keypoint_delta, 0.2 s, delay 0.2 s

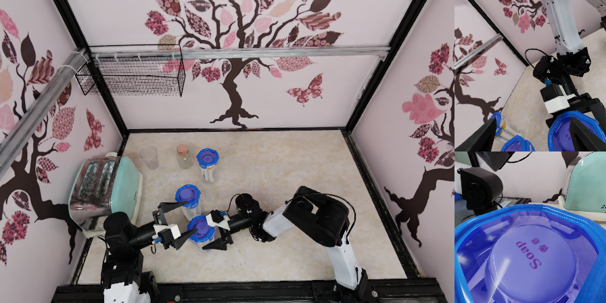R -90 793 294, -94 18 -29, -29 3 96, 76. L -120 643 294, 89 6 45, 32 62 -72, 80. Camera 875, -1 77 64, 100 1 0

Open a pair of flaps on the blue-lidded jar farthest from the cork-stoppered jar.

R554504507560495450515498401 L502522495499502495500507500
